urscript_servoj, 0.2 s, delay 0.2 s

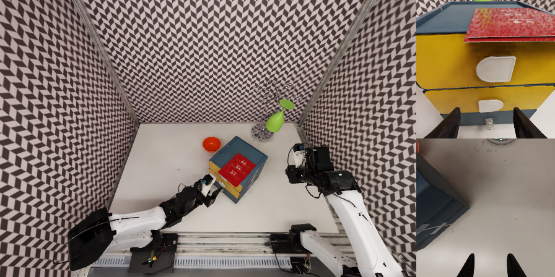R joints 5 53 60 -62 -1 0, 234 -284 232, 56 6 -83, 9 -100 -1, 30. L joints -58 62 16 30 -10 -3, 207 35 161, 65 -71 -28, -73 -68 1, 54. Camera -113 55 889, 63 2 -78, 1 -100 -2
servoj([0.0897, 0.9216, 1.0514, -1.0905, -0.0092, 0.0043]) # right
rq_move(174) # right
servoj([-1.0133, 1.0741, 0.2739, 0.5269, -0.1814, -0.0475]) # left
rq_move(107) # left

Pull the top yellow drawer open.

rq_move(173) # right
servoj([-1.0938, 1.0630, 0.4343, 0.3240, -0.3258, -0.0790]) # left
rq_move(86) # left
